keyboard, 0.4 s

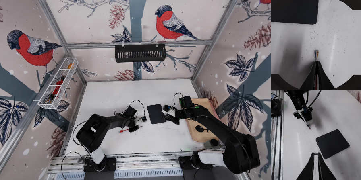R 202 748 359, -68 72 15, 24 2 97, 12. L 7 877 347, 48 87 9, 22 -2 -97, 7. Camera 891, -1 77 64, 100 1 0

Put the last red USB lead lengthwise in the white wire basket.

R> a1 r1 i2 q1 j1 x12 L> r31 s1 k1 q1 l1 x7
